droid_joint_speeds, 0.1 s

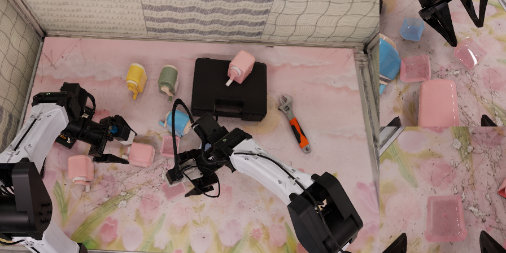R joints 41 116 79 -43 -42 -75, 230 47 69, -35 60 -72, 87 49 -1, 75. L joints 3 109 78 -72 47 109, 308 199 117, -12 -75 -65, -99 17 -1, 78. Camera 77 22 911, 35 1 -94, 5 -100 0

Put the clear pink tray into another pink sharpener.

[0.00, 0.00, 0.00, 0.00, 0.00, 0.00, 0.19, 0.00, 0.00, 0.00, 0.00, 0.00, 0.00, 0.18]
